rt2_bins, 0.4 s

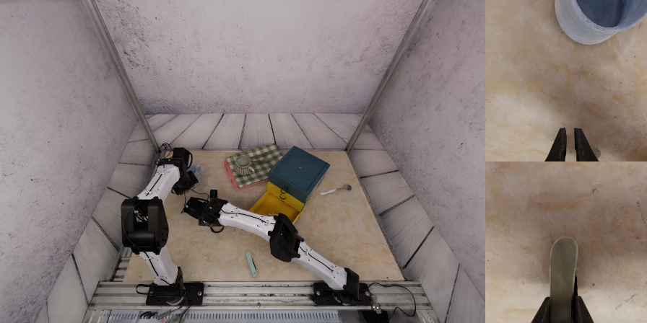R 283 194 55, 42 11 -90, 1 -99 -12, 23. L 389 303 127, 25 0 -97, 58 -80 15, 6. Camera -129 57 903, 66 0 -75, 0 -100 0

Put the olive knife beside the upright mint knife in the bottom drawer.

0 128 128 126 128 128 128 255 128 128 128 128 128 128 238
